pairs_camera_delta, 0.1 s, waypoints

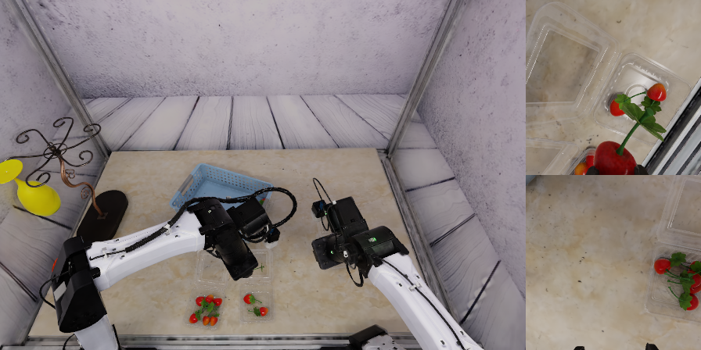R 156 189 762, -16 25 96, 93 -28 22, 31. L -43 240 755, 22 65 73, 51 56 -66, 17. Camera 874, -1 -66 -75

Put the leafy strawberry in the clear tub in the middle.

R: position x=+0 y=+4 z=+6 rotation rx=-0.9 ry=-0.1 rz=-0.2 grip=+1 | L: position x=-7 y=+29 z=-19 rotation rx=-0.9 ry=-3.1 rz=+0.6 grip=-6
